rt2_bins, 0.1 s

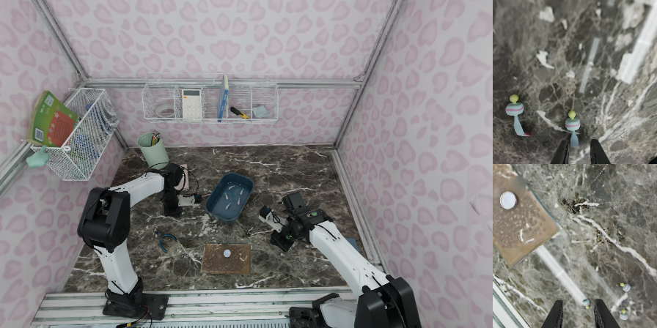R 222 -149 103, 12 39 -91, 81 -57 -14, 28. L 333 255 21, -3 1 -100, -94 -34 2, 21. Camera -91 -70 877, 64 5 -76, 7 -100 0

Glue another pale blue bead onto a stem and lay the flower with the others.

0 130 126 127 124 135 108 176 130 123 137 126 126 139 197
